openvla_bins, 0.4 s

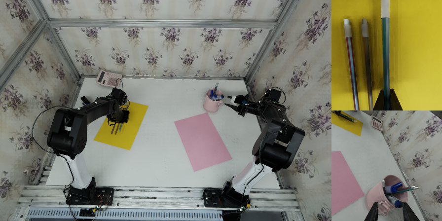R 315 -47 873, -76 -31 58, 36 -93 -3, 31. L -240 54 985, 5 33 94, 99 13 -9, 4. Camera 868, 1 -57 -82

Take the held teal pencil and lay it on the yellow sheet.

128 128 128 127 127 129 92 128 128 128 129 128 128 0
